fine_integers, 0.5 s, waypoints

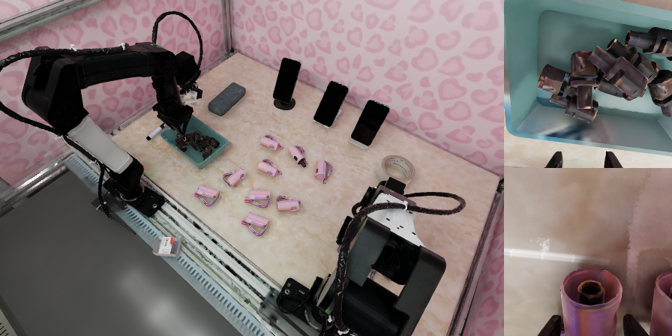R 182 -314 19, 0 0 -100, 1 -100 0, 41. L 217 290 100, -1 0 -100, -1 -100 0, 28. Camera -169 -224 733, 49 31 -81, 53 -84 0
18216,-31416,1912,-31369,-132,-71,4144,21667,28960,10001,31378,-215,-167,2761

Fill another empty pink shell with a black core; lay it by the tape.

22048,-28136,8972,-31331,-1208,-422,3890,21619,28964,10002,31379,-215,-187,2866
